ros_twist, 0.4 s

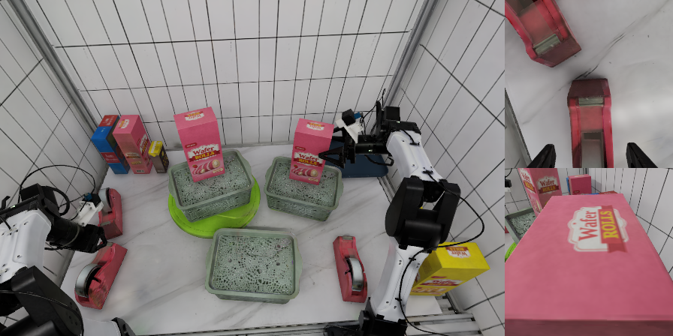R 475 -259 253, 34 89 -29, 93 -37 -3, 92. L 261 428 133, 24 -5 -97, -22 -98 0, 57. Camera -94 -15 818, 66 -2 -75, -6 -100 -2

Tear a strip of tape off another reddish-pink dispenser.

right_twist: {linear: {x: -0.016, y: -0.041, z: 0.001}, angular: {x: 0.00, y: -0.01, z: 0.00}}
right_gripper: {position: 0.092}
left_twist: {linear: {x: 0.006, y: 0.001, z: -0.042}, angular: {x: 0.00, y: -0.01, z: 0.02}}
left_gripper: {position: 0.056}
